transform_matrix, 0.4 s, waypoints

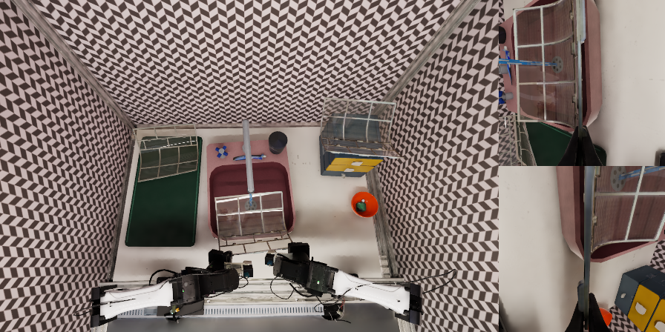R 138 -130 169, 53 6 -84, 84 5 53, 1. L 113 101 193, 50 -34 -79, -85 -2 -53, 1. Camera 89 27 1150, 35 0 -94, -1 -100 0
right matrix: -0.075 0.844 0.532 0.138 0.997 0.048 0.064 -0.130 0.029 0.535 -0.844 0.169; gripper: 0.001
left matrix: -0.165 -0.849 0.502 0.113 -0.940 -0.019 -0.341 0.101 0.299 -0.528 -0.795 0.193; gripper: 0.001

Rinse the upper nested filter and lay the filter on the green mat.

right matrix: -0.135 0.826 0.547 0.137 0.990 0.093 0.104 -0.058 0.035 0.556 -0.831 0.173; gripper: 0.000
left matrix: -0.099 -0.832 0.546 0.099 -0.950 -0.085 -0.301 0.171 0.297 -0.548 -0.782 0.198; gripper: 0.000
